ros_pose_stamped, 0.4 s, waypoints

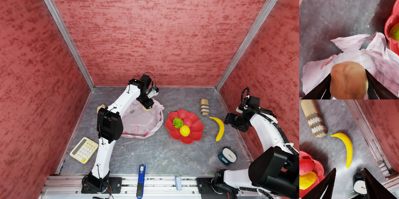R 292 -435 144, 28 -16 -95, -50 -86 0, 59. L 449 71 130, 18 -23 -96, -77 -64 1, 66. Camera -51 59 798, 63 0 -77, 0 -100 1
right_pose: {position: {x: 0.2916, y: -0.4353, z: 0.1445}, orientation: {x: 0.953, y: -0.258, z: 0.156, w: 0.041}}
right_gripper: {position: 0.0594}
left_pose: {position: {x: 0.4489, y: 0.0709, z: 0.1298}, orientation: {x: 0.896, y: -0.419, z: 0.131, w: 0.067}}
left_gripper: {position: 0.0655}

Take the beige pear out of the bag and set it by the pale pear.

right_pose: {position: {x: 0.2914, y: -0.4354, z: 0.1446}, orientation: {x: 0.953, y: -0.258, z: 0.156, w: 0.041}}
right_gripper: {position: 0.0605}
left_pose: {position: {x: 0.4495, y: 0.0686, z: 0.1816}, orientation: {x: 0.892, y: -0.420, z: 0.151, w: 0.073}}
left_gripper: {position: 0.0603}
